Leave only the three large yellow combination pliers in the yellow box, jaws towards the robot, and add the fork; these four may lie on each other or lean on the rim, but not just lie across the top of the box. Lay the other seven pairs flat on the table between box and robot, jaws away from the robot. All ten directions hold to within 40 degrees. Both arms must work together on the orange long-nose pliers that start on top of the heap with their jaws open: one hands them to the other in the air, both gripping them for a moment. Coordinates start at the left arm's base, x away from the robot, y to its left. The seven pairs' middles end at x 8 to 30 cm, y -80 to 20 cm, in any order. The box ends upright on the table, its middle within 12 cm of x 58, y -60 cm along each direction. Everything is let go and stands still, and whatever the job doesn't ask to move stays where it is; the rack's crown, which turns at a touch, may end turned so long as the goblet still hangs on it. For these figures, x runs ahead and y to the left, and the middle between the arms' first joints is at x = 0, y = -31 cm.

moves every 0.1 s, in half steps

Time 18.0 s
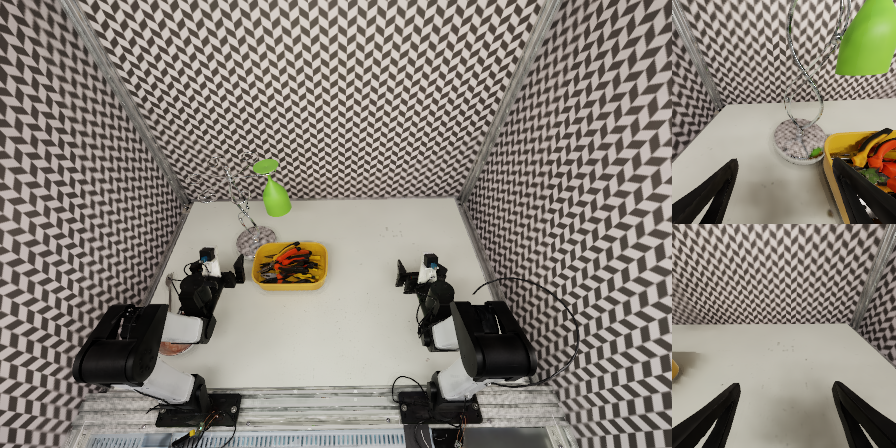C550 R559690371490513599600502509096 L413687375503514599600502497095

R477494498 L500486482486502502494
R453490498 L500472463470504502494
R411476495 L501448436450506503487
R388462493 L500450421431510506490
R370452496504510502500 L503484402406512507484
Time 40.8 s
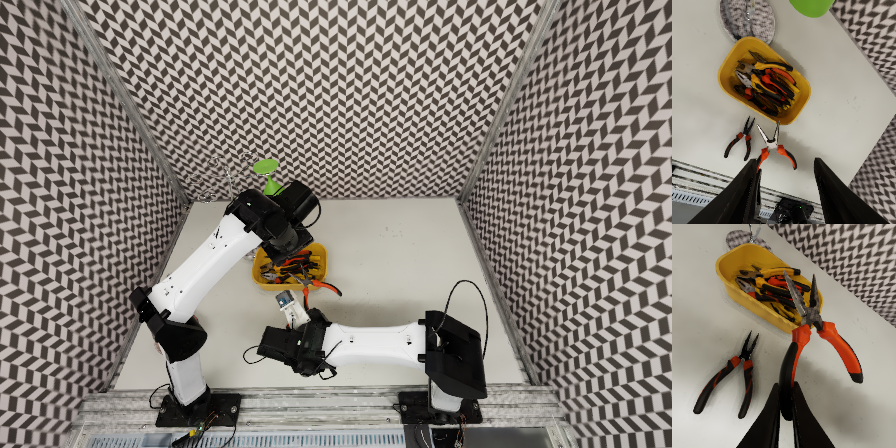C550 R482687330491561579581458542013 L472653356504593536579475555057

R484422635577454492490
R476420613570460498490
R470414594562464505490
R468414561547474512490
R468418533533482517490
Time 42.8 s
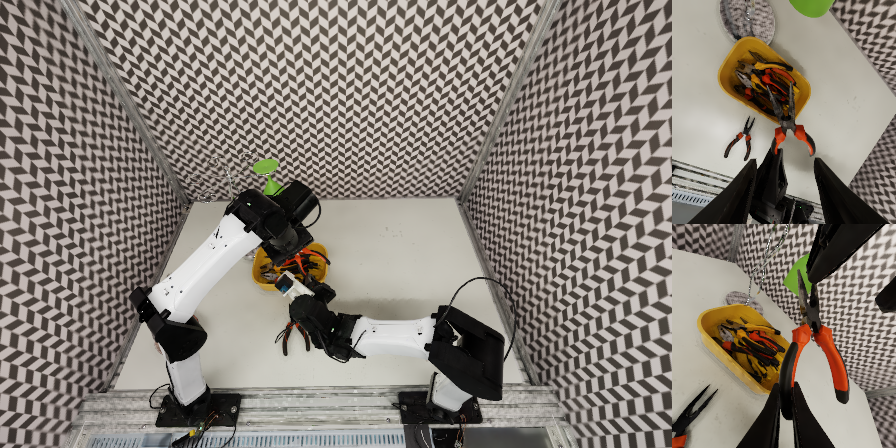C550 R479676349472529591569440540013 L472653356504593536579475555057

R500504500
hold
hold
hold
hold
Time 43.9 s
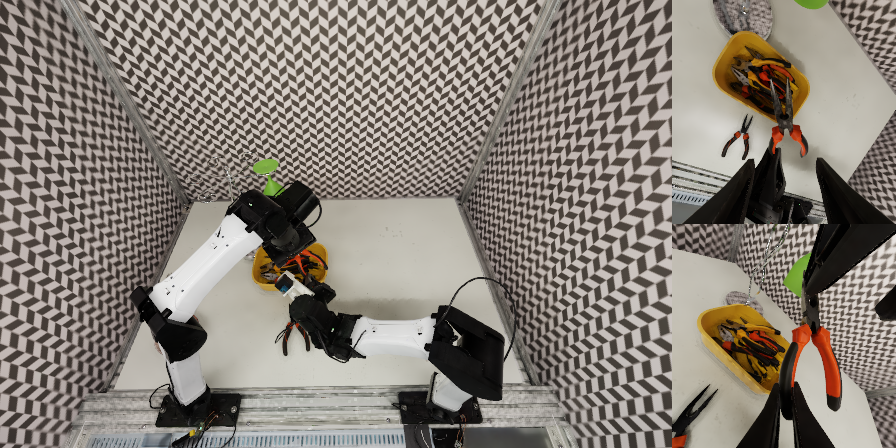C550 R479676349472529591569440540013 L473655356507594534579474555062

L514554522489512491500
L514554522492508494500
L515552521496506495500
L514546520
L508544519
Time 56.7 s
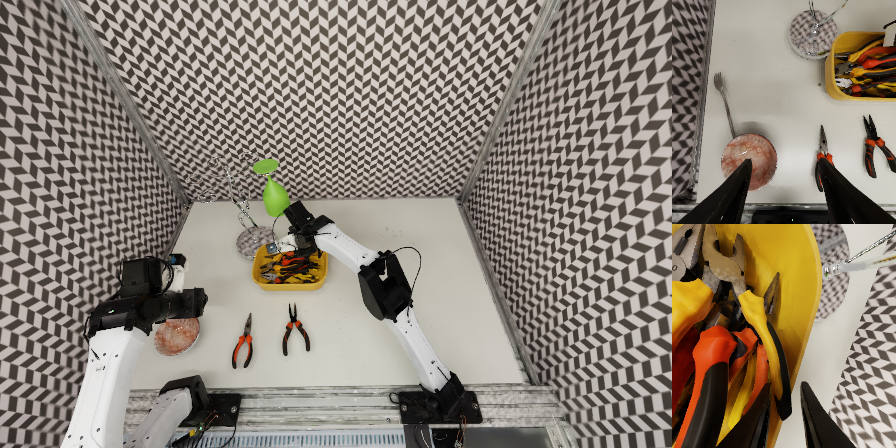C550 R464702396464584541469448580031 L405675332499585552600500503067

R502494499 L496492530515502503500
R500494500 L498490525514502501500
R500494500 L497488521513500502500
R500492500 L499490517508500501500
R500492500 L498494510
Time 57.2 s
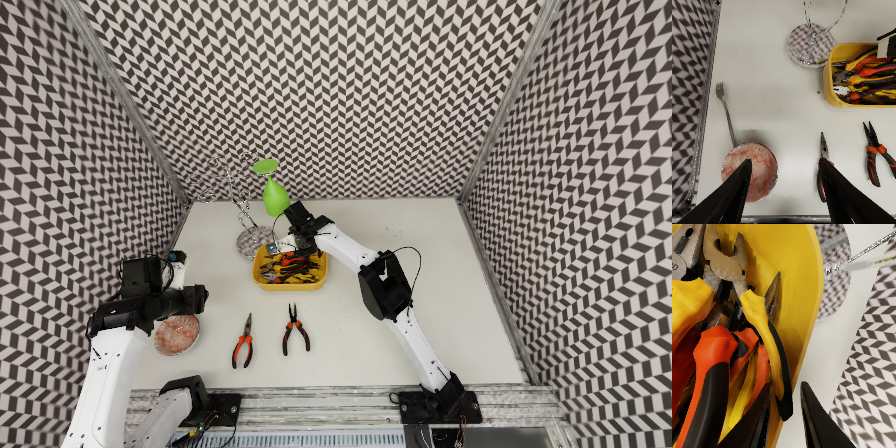C550 R464702395464584540469449580031 L405674336499582557600500502067

R499494498 L498498504
R500494500
R500494500
R500494500
R500494500
R500494500
R500494500
R500494500
R500494500
R500494500
R499494498
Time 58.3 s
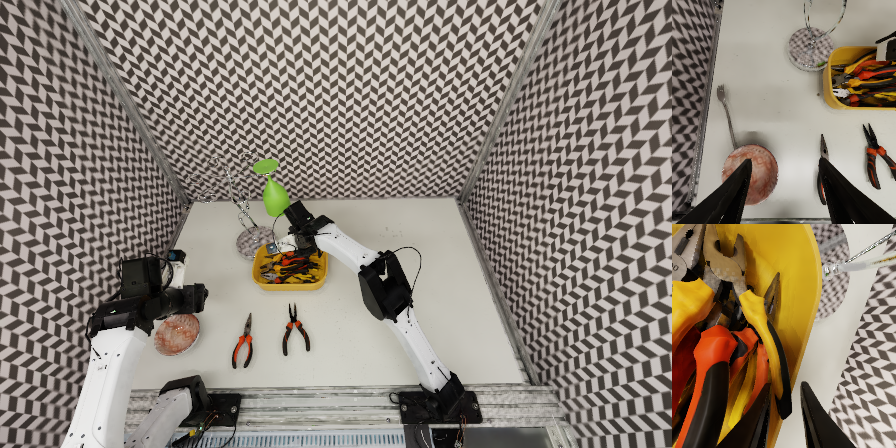C550 R464702395464584541469448580031 L405674336499582558600500502067

hold
hold
hold
hold
R500502500500500500468
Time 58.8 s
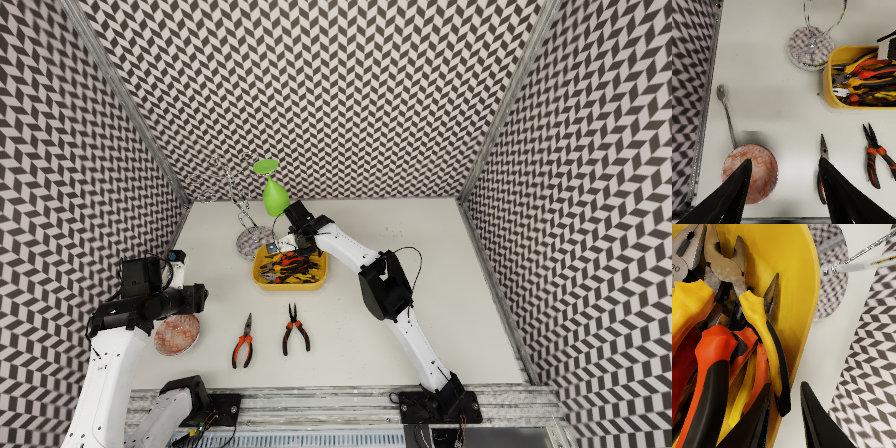C550 R464701395464584541469448580031 L405674336499582557600500502067

R500500500500500500468
R500500500500500500486
R498502501500500500486
R498502501500500500486
R500476500
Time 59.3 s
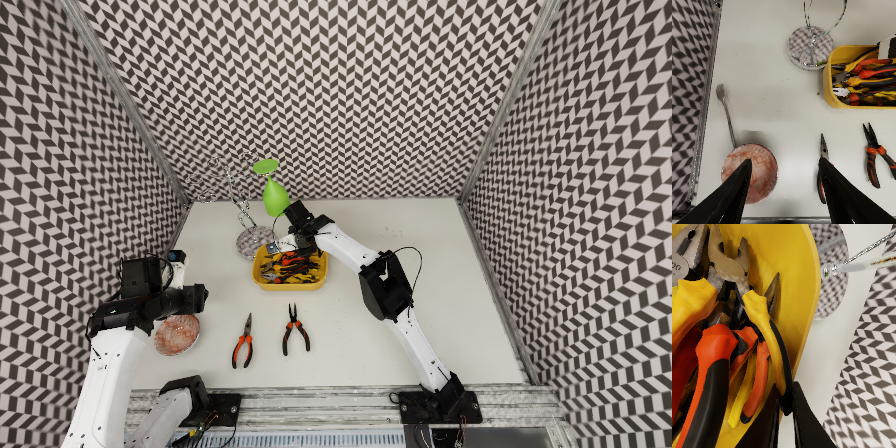C550 R464701395464584541469448580014 L405674336499582557600500502067

R500452500
R511418491
R517392486
R523402480497516521490
R524404479491532539490
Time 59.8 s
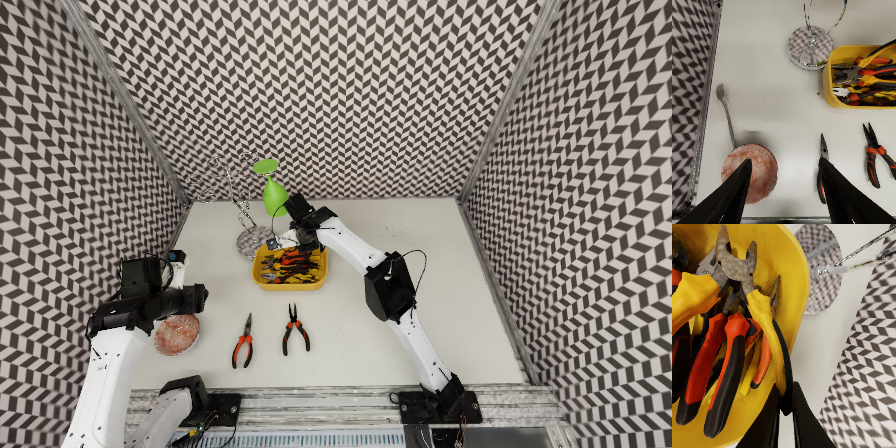C550 R469692391467586538471452583014 L405674336499582557600500502067

R514410488489546557490
R494418502488552569490
R475426511487554574490
R465430512487556577490
R464430504488556579490
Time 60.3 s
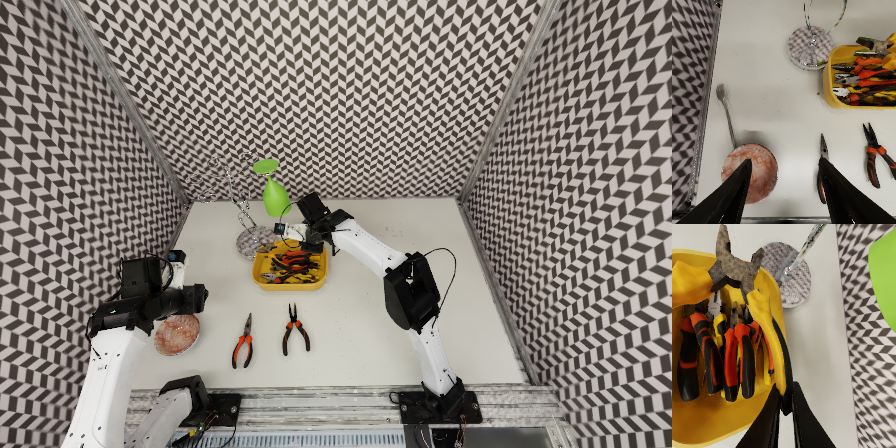C550 R473686387458581542513460591014 L405674336499582557600500502067

R466422503490556580490
R470416496493556580490
R475410492495556583490
R477412491499548575490
R476414497504540566490
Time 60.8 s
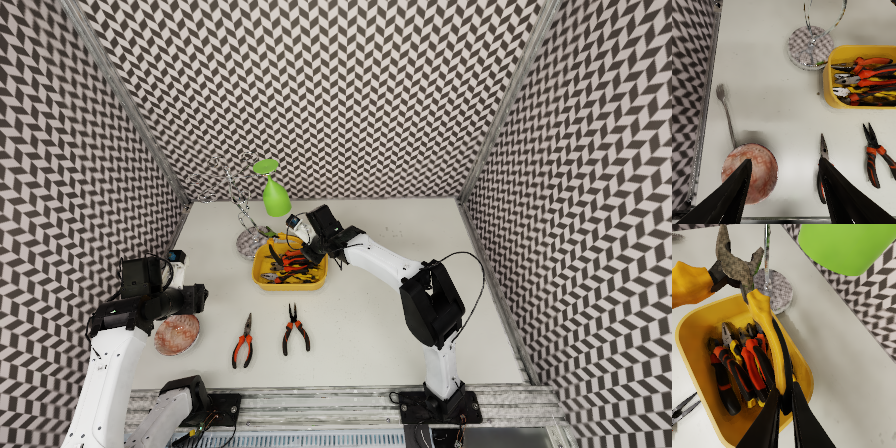C550 R476683381450572549555482582014 L405674336499582557600500502067

R471418512510526552490
R471428522514516538490
R473436523516510528490
R474442522517506523490
R477444520517504520490
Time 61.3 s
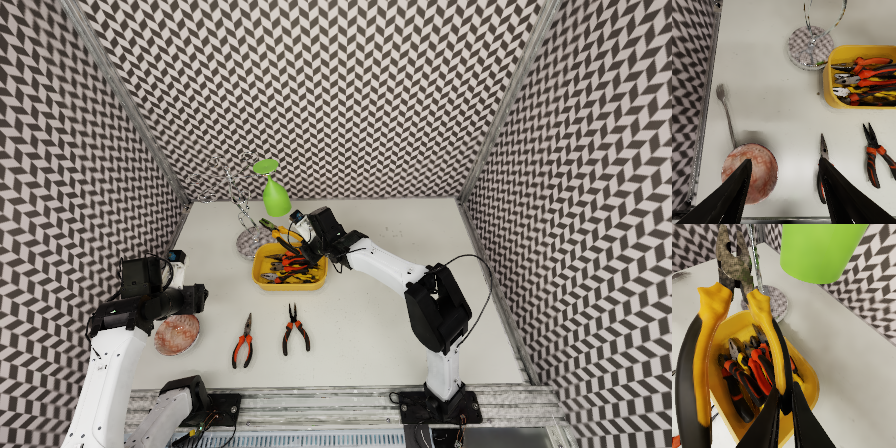C550 R475680381448567553564490576014 L405674336499582557600500502067

R477446520518502518490
R479448518517500517490
R482454516516500515490
R488464513512500511490
R489476509509500508490
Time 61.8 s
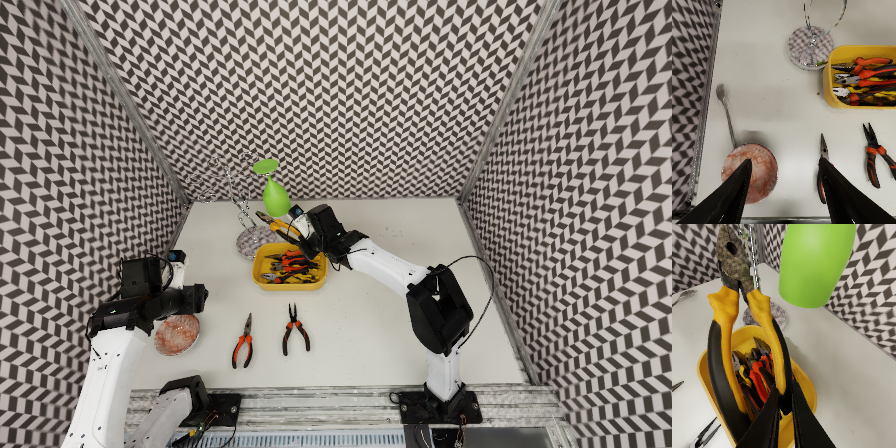C550 R472675383444560557565490575014 L405674336499582557600500502067

R494490505
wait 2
R503506500
R503506500
R503506500
R503506500
R503506500
R503506500
R503506500
R502504499
R502504499
R503504500
R502504499
hold
R510510481498508494490
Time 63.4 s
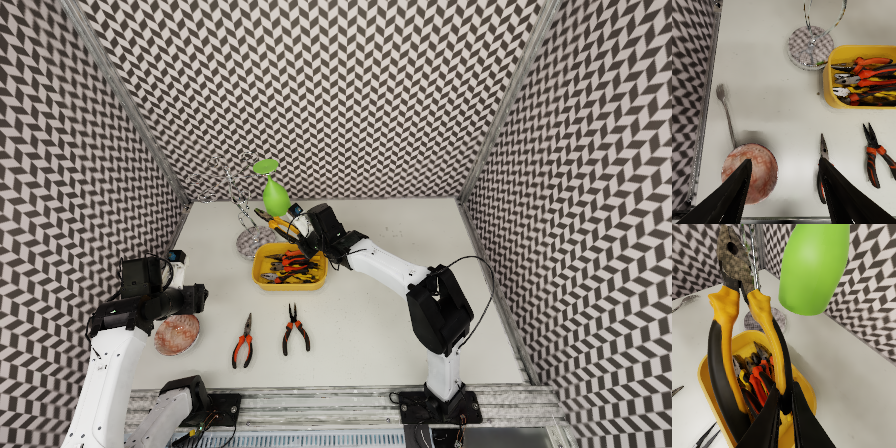C550 R472674383443558558566489575014 L405674336499582557600500502067

R518516463495518491490
R534528426491536484490
R543528400490552479490
R557530382489566475490
R573536379488576471490
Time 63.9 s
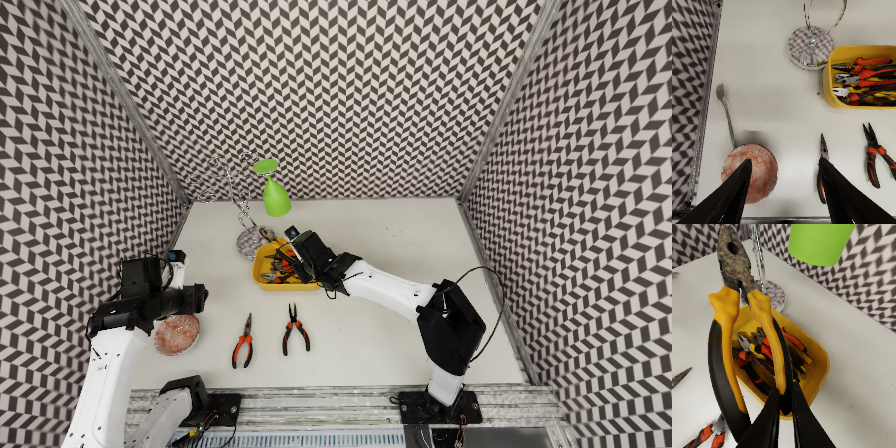C550 R475680364463567564577485562014 L405674336499582557600500502067

R590546383488586468490
R607556385489592462490
R614558381489594459490
R617554381491596455490
R614552381494594453490
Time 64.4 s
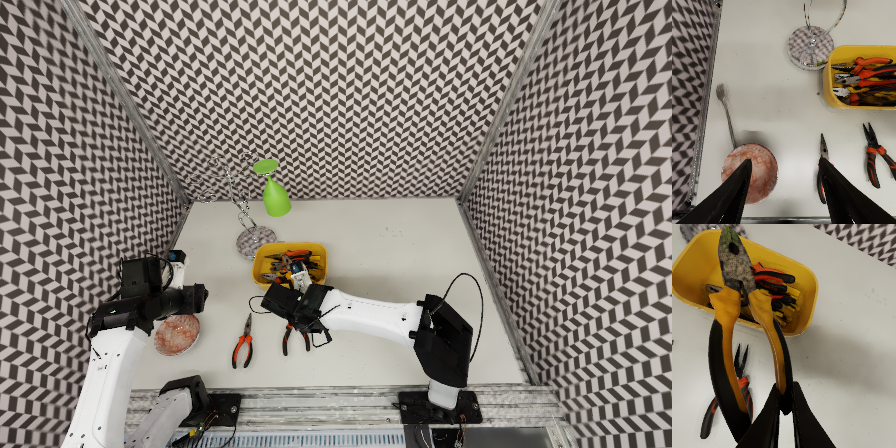C550 R484689337503579561594477525014 L405674336499582557600500502067

R620554376494594447490
R625550379494590441490
R625544385495588439490
R609554415498566449490
R595564439502544456490
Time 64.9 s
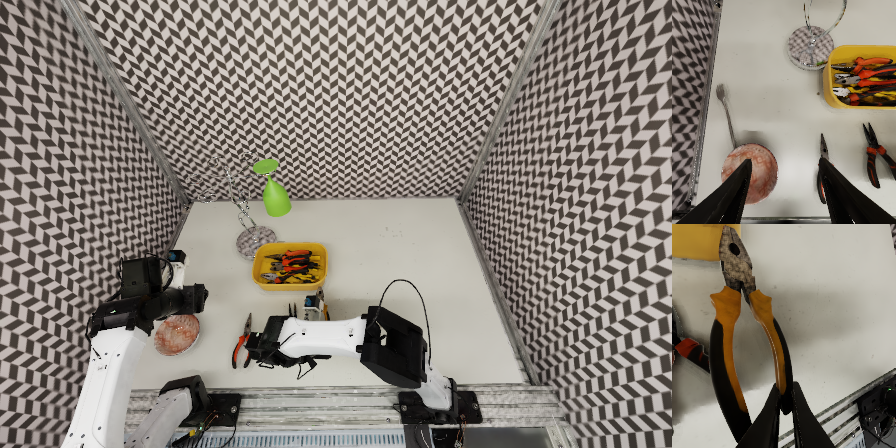C550 R493701316540581544592463486014 L405674336499582557600500502067

R578562468504524462490
R565562484506512464490
R551552495505504466490
R548544498504500468490
R550522499503498466490
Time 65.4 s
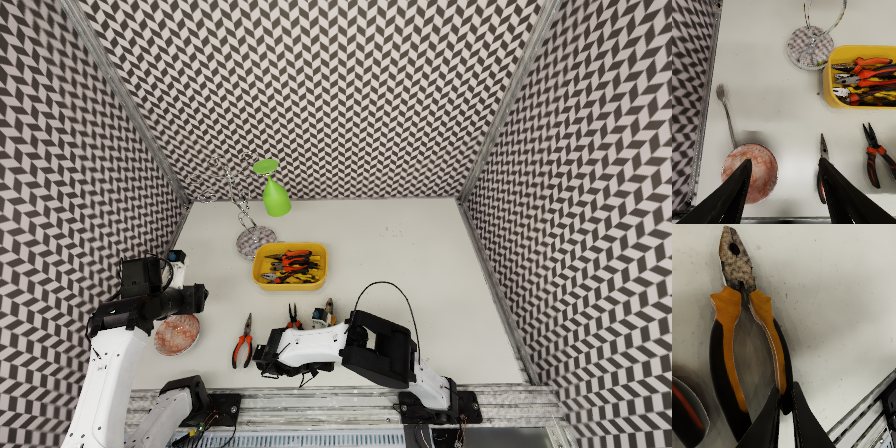C550 R496715312545580539589462475014 L405674336499582557600500502067

R552508500504498465490
R555498500503498463490
R555498500503498463490
R557498499501496462514
R555498500503496463514
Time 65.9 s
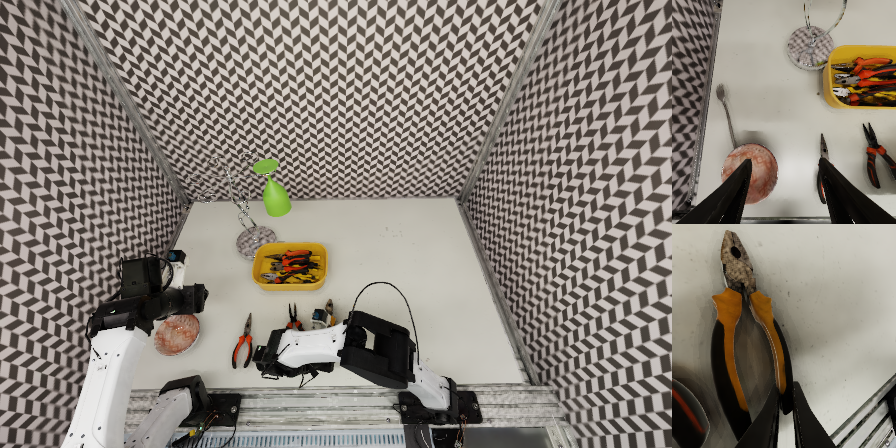C550 R497715312546579540589461475020 L405674336499582557600500502067

R555498500503496463512
R547502496498500470500
R543502492495500473500
R539502490493502477500
R535504488490502479500
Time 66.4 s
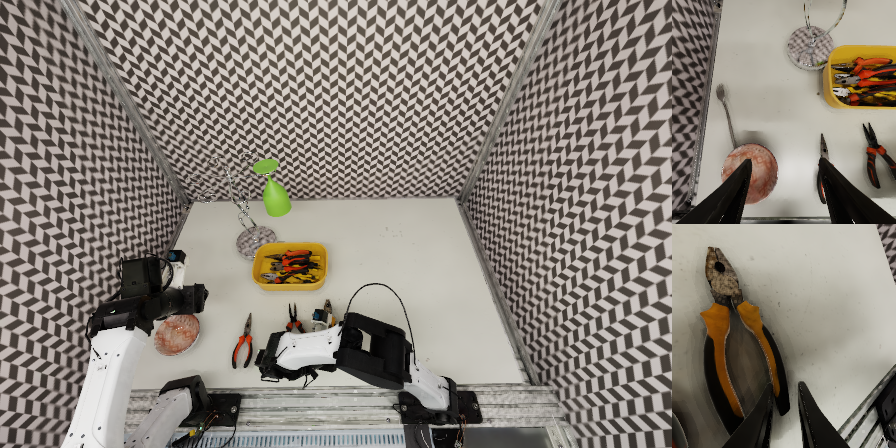C550 R500714313552573544586455475026 L405674336499582557600500502067

R529504488490502482500
R505474493491500489500
R483446502493498495500
R461422523493480498500
R450402543493460498500
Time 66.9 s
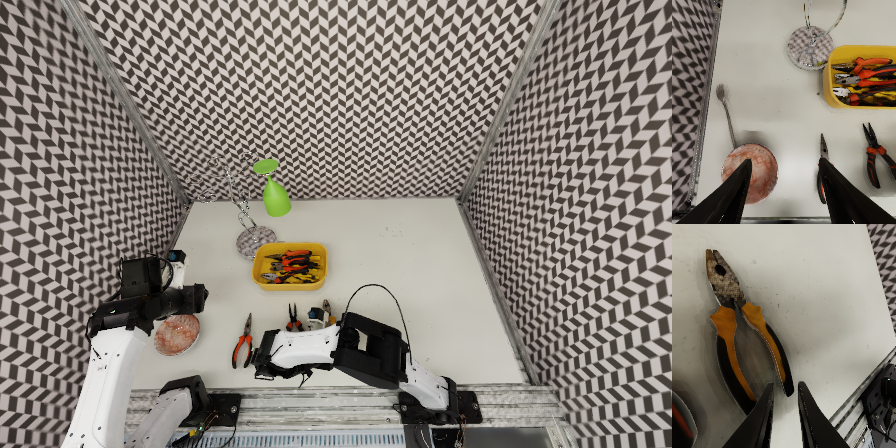C550 R497711314553573543584451479026 L405674336499582557600500502067

R457404563491432492500
R461402578489412491500
R456402590489398494500
R449404597490390498500
R439414600493384498500
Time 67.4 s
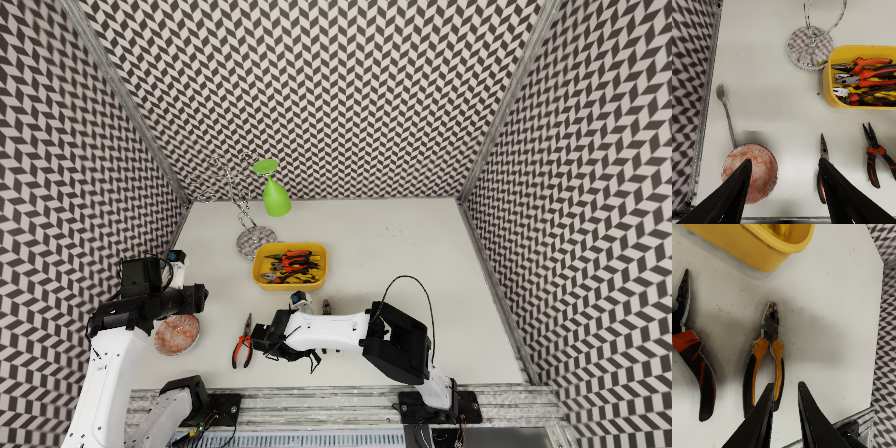C550 R493701324536577553581446523026 L405674336499582557600500502067

R430422600495382497500
R419428599496380498500
R413432596496380501500
R409438591493380504500
R404440588491378508500
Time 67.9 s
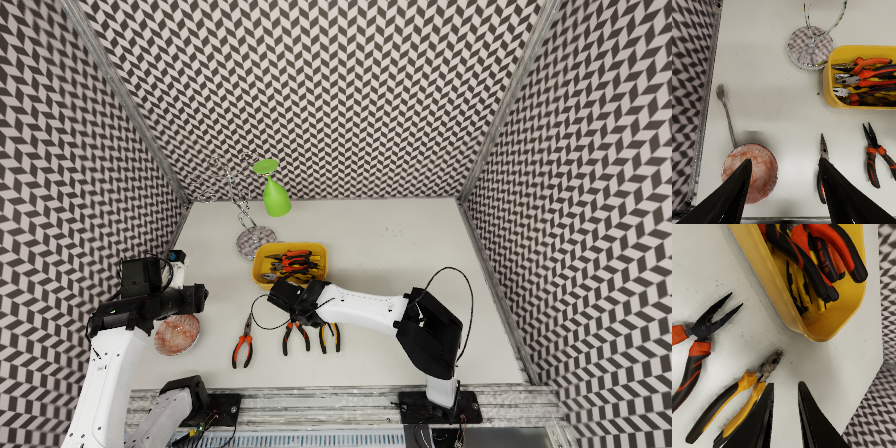C550 R487697342506584554545450574026 L405674336499582557600500502067

R400442586494376511500
R391438585493376514500
R384440586495376515500
R389452580493376514500
R410460558495390512500
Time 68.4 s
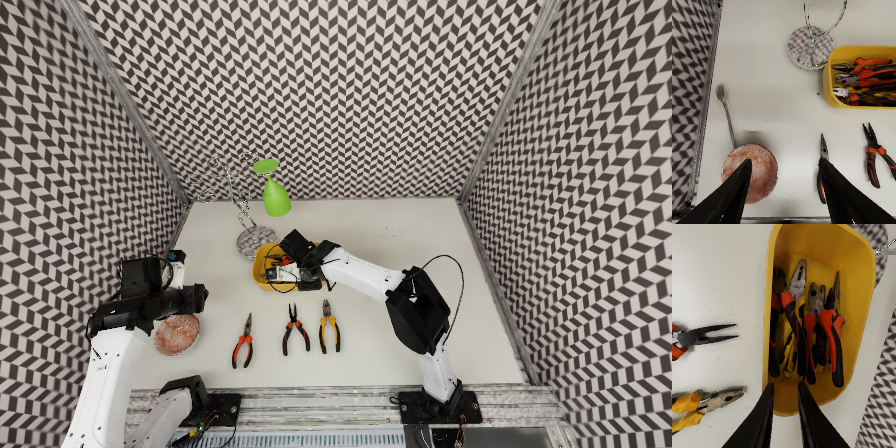C550 R473696362473591532484463592026 L405674336499582557600500502067

R430462539495404510500
R452458512499432508500
R466456497503456510500
R480458489503472510500
R480456496505482512500
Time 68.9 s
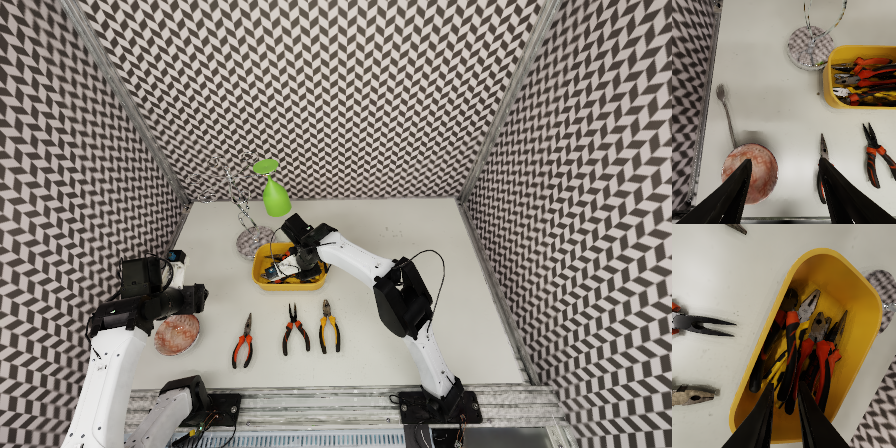C550 R469697365466593517457469585026 L405674336499582557600500502067

R479454503508488512500
R478452505509492513500
R481456508509494513500
R485464507506498510500
R488468508508498509500
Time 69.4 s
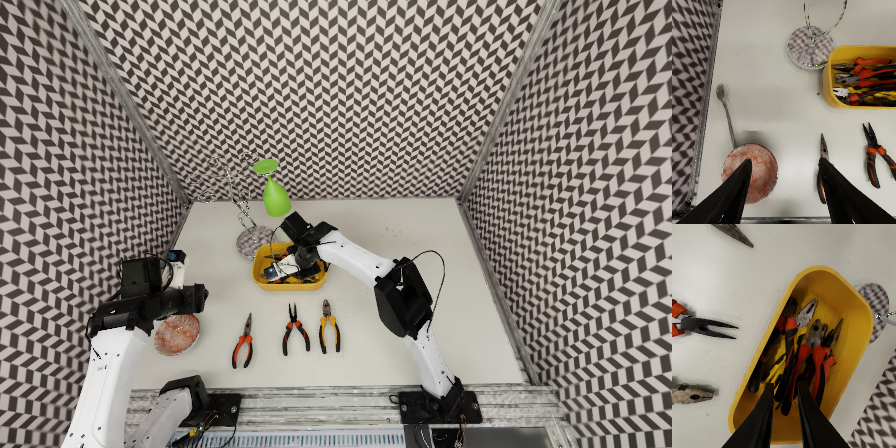C550 R467695365463592515454468583026 L405674336499582557600500502067

R491470508507500508500
R495478504504500505500
R498482501
R498486501
R503492500
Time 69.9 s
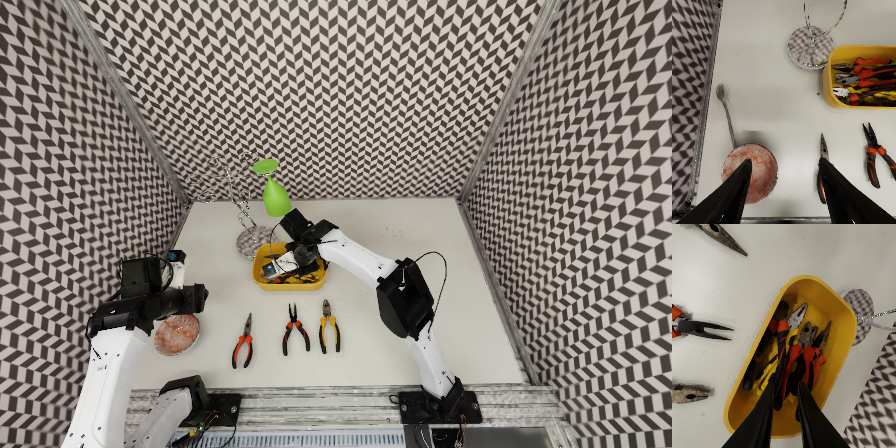C550 R466691366460590517454464581026 L405674336499582557600500502067

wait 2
R502504499
R502504499
R502504499
R502504499
R502504499
R502504499
R502504499
R502504499
hold
R499524498500502500500
R494546500500504500500
R490562501
R485568505501506502500
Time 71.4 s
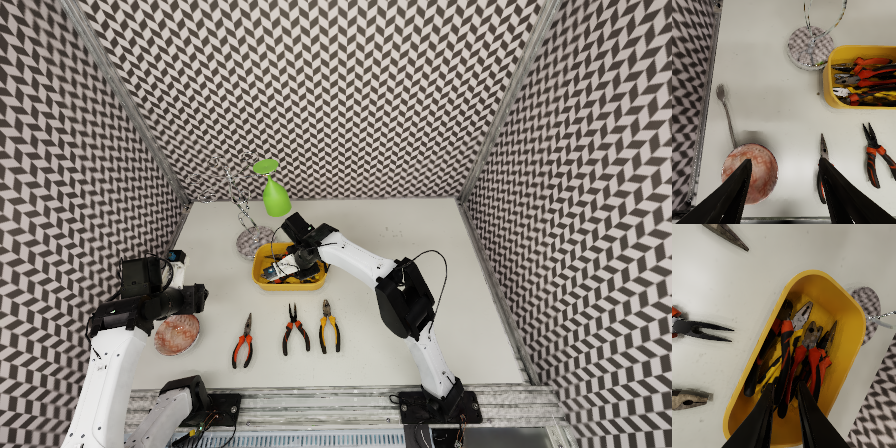C550 R466695366460590517455464582026 L405674336499582557600500502067

R479564510503506503500
R476570512
R478574514
R480584514498504494500
R488576508496504493500
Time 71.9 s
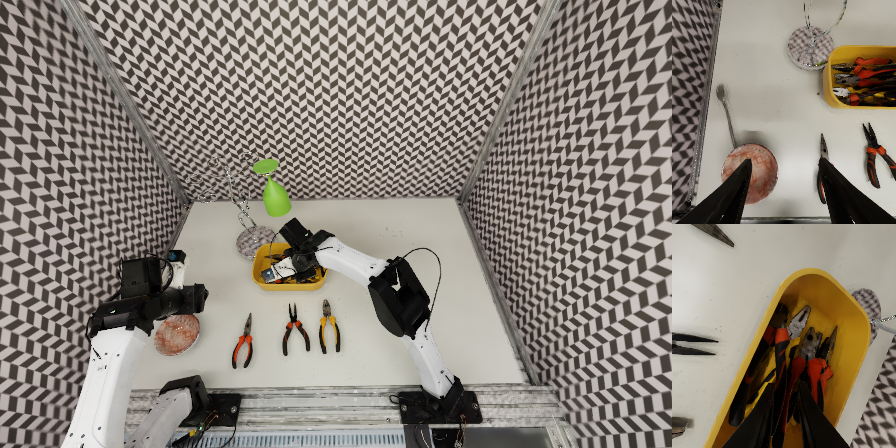C550 R462701368458589519456461581026 L405674336499582557600500502067

R494560505498504494500
R494540505
R495532504
R497534503
R498536501498504494500
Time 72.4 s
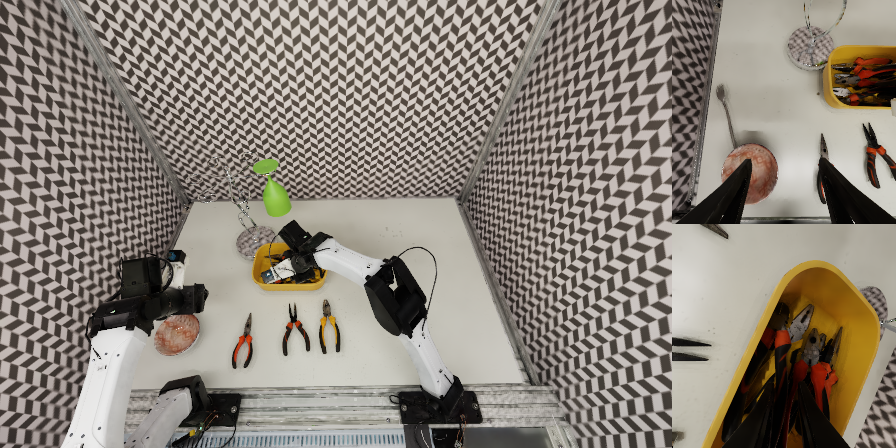C550 R462703368458588520457461581026 L405674336499582557600500502067

R502536499496504495500
R503532497496502495500
R502516499
R502506499
hold
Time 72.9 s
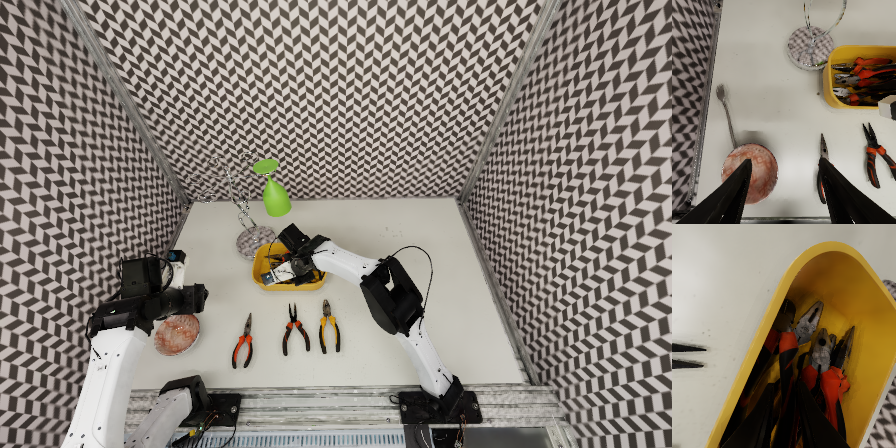C550 R462707368460589519457463582026 L405674336499582557600500502067

hold
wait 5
R500500500500500500473
R500500500500500500473
R502502493499498498485
R506506489496496495486
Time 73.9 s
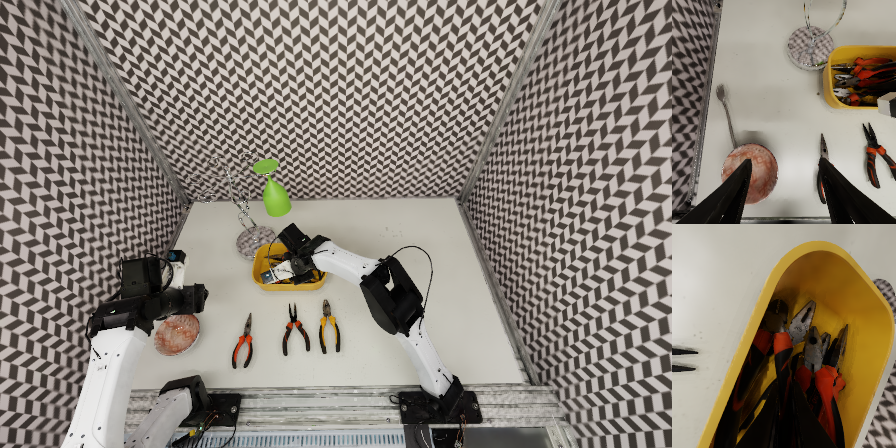C550 R461707370459588522459461582015 L405674336499582557600500502067

R506506489496496495486
R506480489496496495490
R505456490
R503420492
R500392494
R496374493497500508490
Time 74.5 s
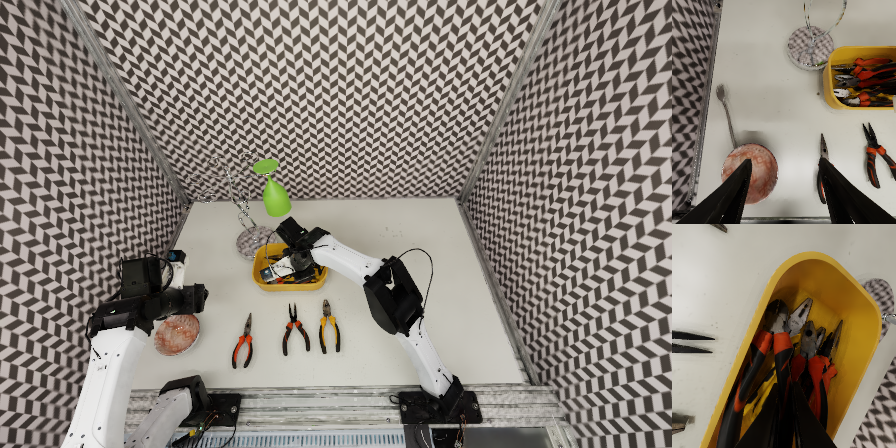C550 R463700369463591519456465583015 L405674336499582557600500502067

R493370495495504515490
R495388494485516534490
R496396493475526553490
R496402493468534567490
R496386498467538576490
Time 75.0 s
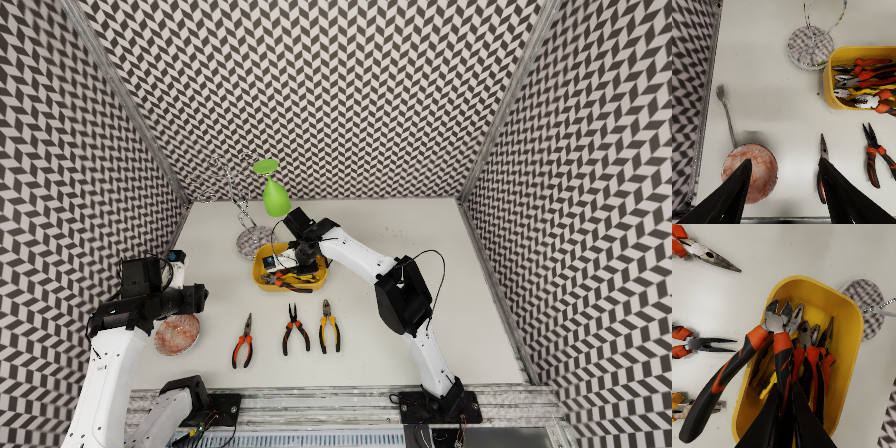C550 R466693365454589509471475592015 L405674336499582557600500502067

R486372502471540583490
R477362507476542589490
R482360507479544592490
R491358508480544594490
R499358508481544595490
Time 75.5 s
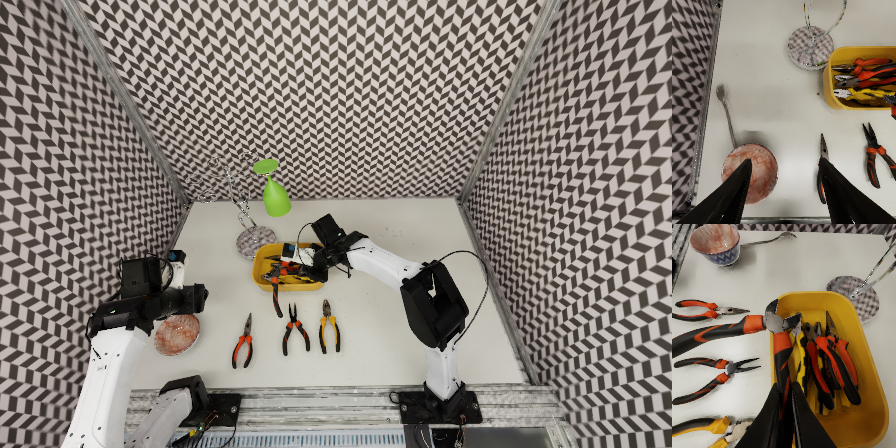C550 R472690359430571507506497600015 L405674336499582557600500502067

R503356510484542595490
R500356516491534587490
R493356519498526578490
R484360524511516562490
R481368524518508548490
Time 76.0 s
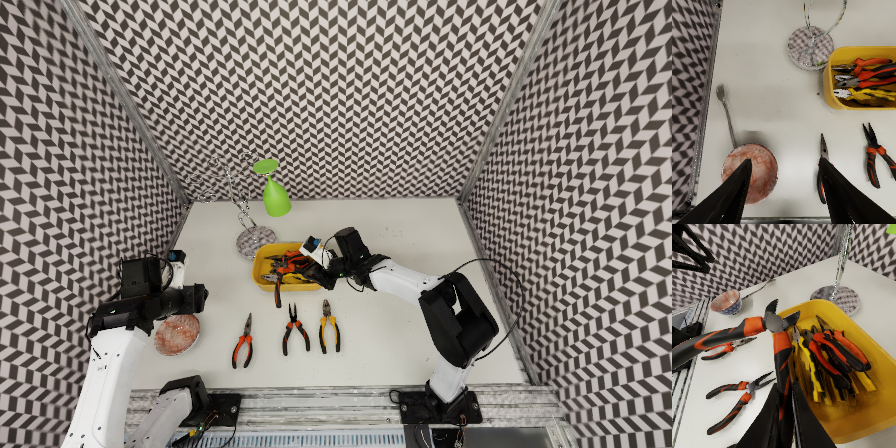C550 R475686357415550515527518595015 L405674336499582557600500502067

R481378524523504539490
R485388523525502532490
R490396519523500527490
R492400518522500526490
R492408518524500524490
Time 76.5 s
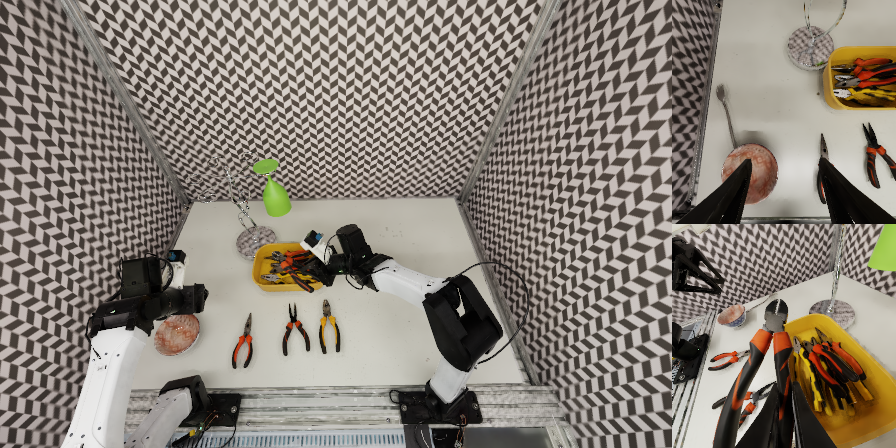C550 R474679358411543517527519594015 L405674336499582557600500502067

R492426518521500519490
R492454515516500513490
R492476512511500506490
R495486512507500505490
R495490510
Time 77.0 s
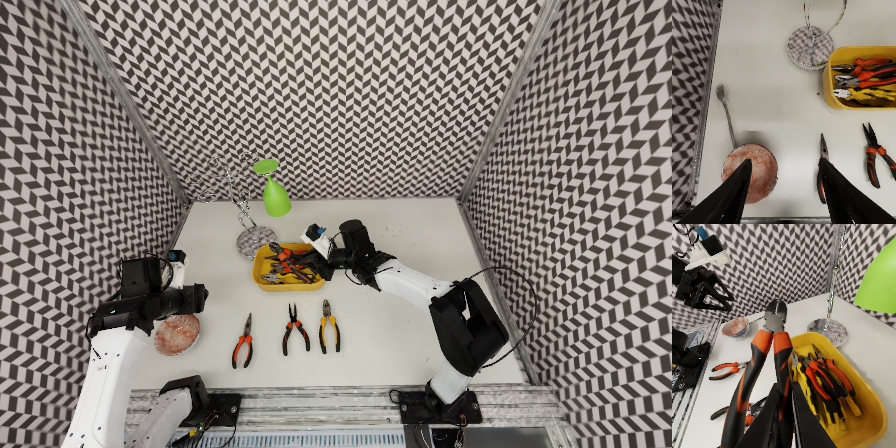C550 R473672359408535519525514596015 L405674336499582557600500502067

R498496507
R498504504
R501510502
R500512500
R500512500
R500510500
R500510500
R500510500
R500510500
R500510500
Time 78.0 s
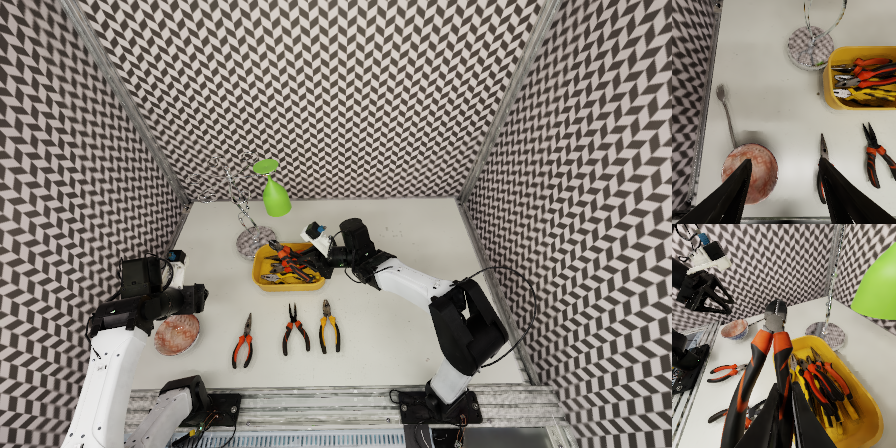C550 R473670360408534520525512596015 L405674336499582557600500502067

R500506500
R500504500
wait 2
R515510490498510494490
R531520481494518490490
R560538462489534481490
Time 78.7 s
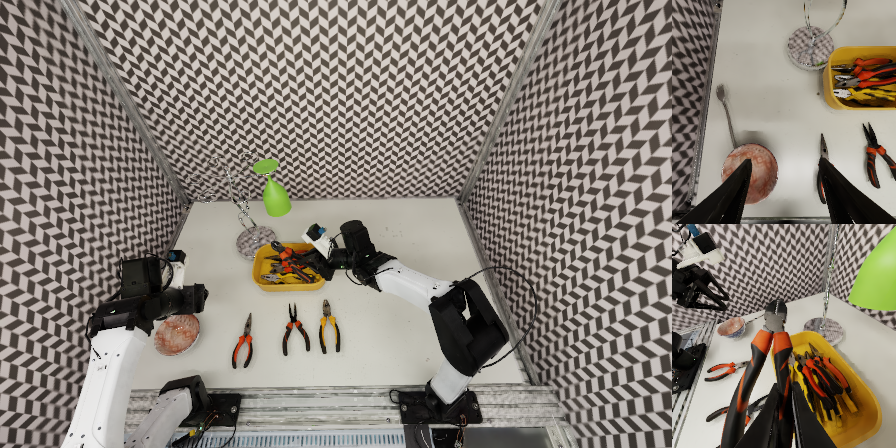C550 R474672361409536522528513595015 L405674336499582557600500502067

R585542445485548476490
R598542437485558473490
R606546436485564471490
R614556442483570467490
R621570444480574464490
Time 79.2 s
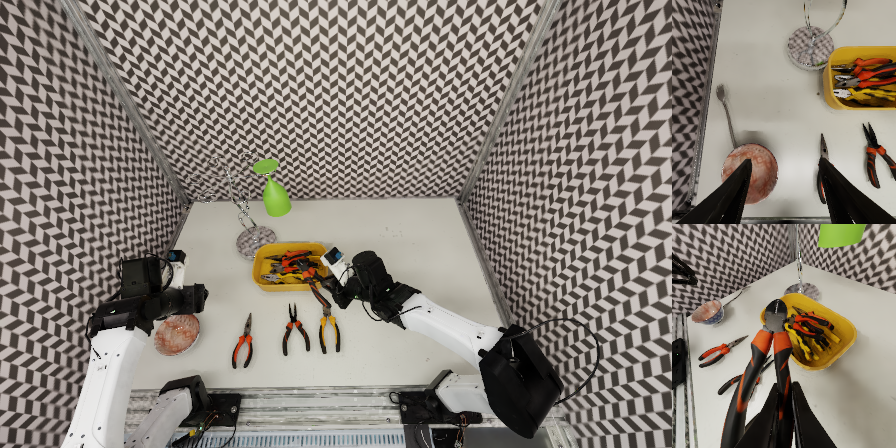C550 R492681345428554544560514579015 L405674336499582557600500502067

R626576444479576463490
R632580442477578461490
R638580442477578461490
R642580441479580460490
R634584448483576462490
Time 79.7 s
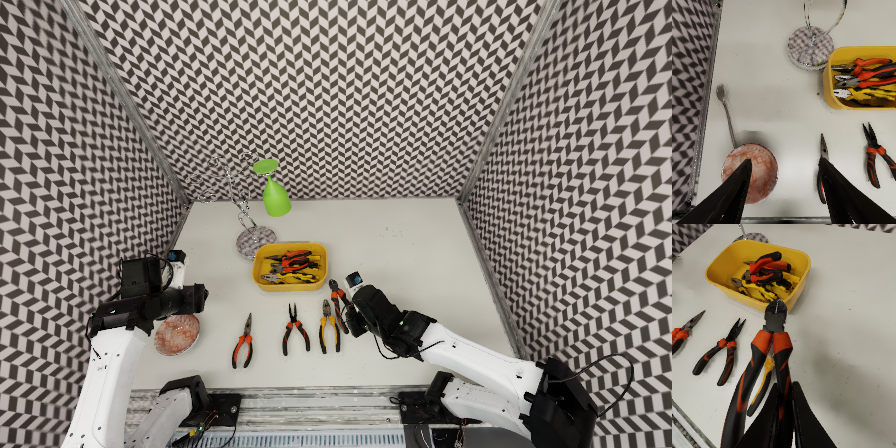C550 R510692332461573557587509549015 L405674336499582557600500502067

R627588454486570462490
R601596471494552471490
R578600486499538480490
R556588497504524486490
R532568507509516492490
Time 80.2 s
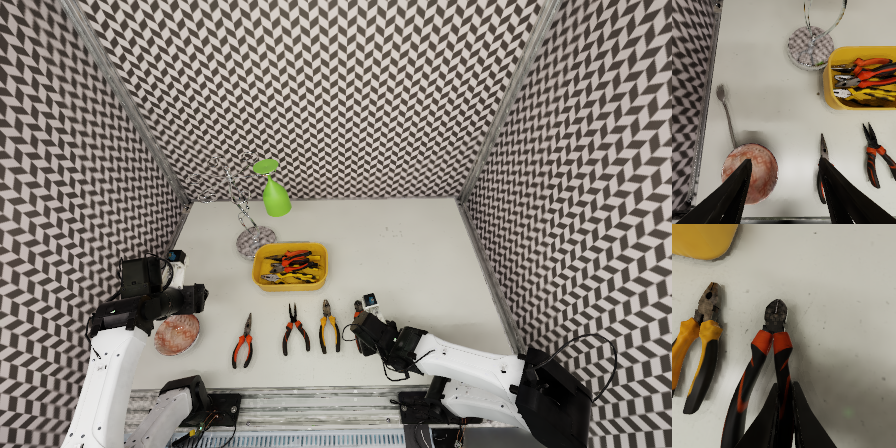C550 R523711324485583554596499528015 L405674336499582557600500502067

R513540515513510500490
R507530518514508501490
R510518515513508500490
R515508511513508497490
R521506506510506494490
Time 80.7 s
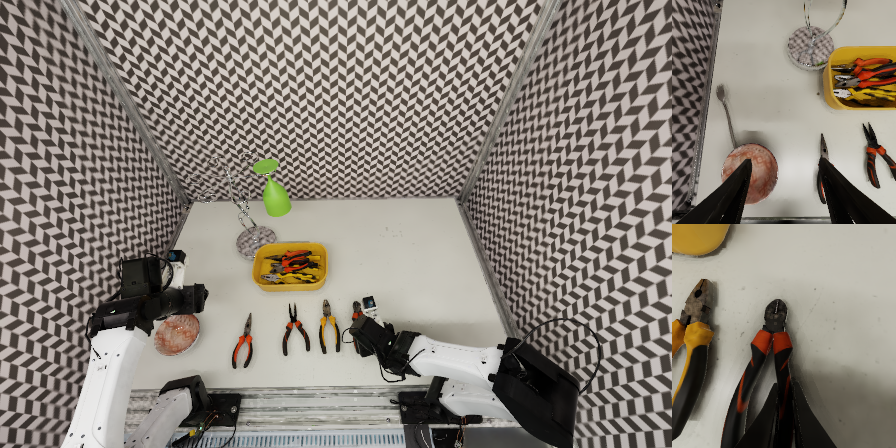C550 R522716326483581557596501527015 L405674336499582557600500502067

R525506505509506492490
R527508503508506491514
R527508503508506491514
R523504502506506492512
R520506496502504493500
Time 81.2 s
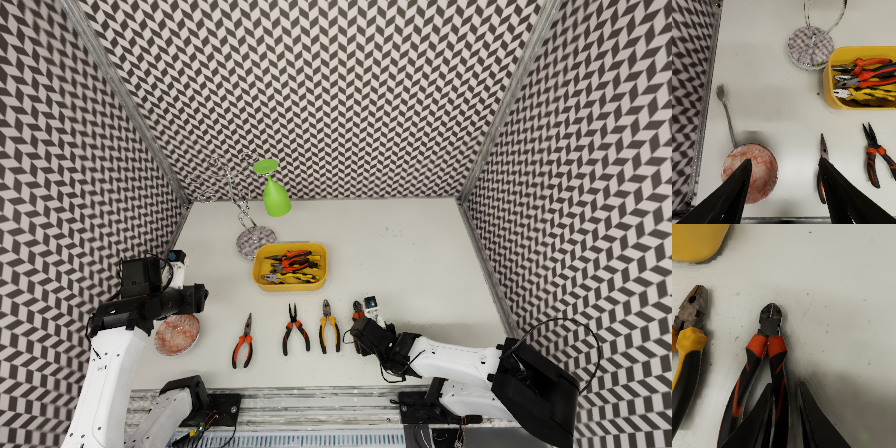C550 R523716327485578561597499524027 L405674336499582557600500502067

R516506494499502493500
R513506494
R510508494498500494500
R510508494
R510484494
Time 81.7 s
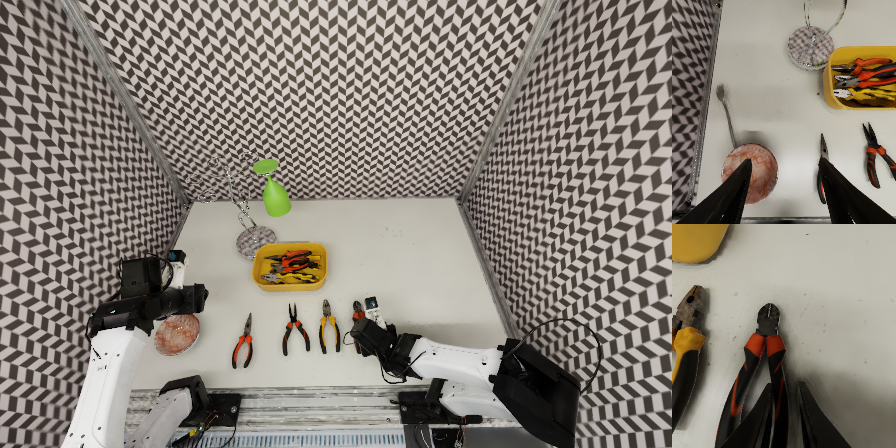C550 R524715327486578561597498524027 L405674336499582557600500502067

R509458495
R491428508497492490500
R468406525500484484500
R441410545500466469500
R432426556498452454500
